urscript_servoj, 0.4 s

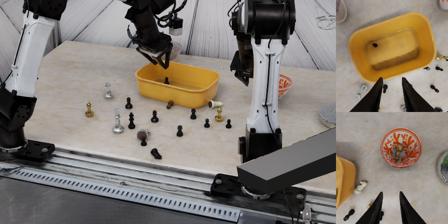R joints 17 101 68 -33 10 20, 407 -220 97, 46 -7 -89, -11 -99 2, 36. L joints -33 115 95 -48 -1 -4, 399 53 124, 32 -18 -93, -48 -88 1, 38. Camera -965 -406 731, 84 27 -47, 30 -95 0
servoj([0.2884, 1.7633, 1.1954, -0.5674, 0.1818, 0.3490]) # right
rq_move(159) # right
servoj([-0.5724, 2.0025, 1.6575, -0.8461, -0.0100, -0.0664]) # left
rq_move(154) # left

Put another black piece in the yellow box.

servoj([0.4231, 1.5120, 0.8571, -0.5630, 0.0352, 0.1584]) # right
rq_move(157) # right
servoj([-0.7677, 1.7219, 1.1124, -0.5958, 0.0085, 0.0021]) # left
rq_move(151) # left
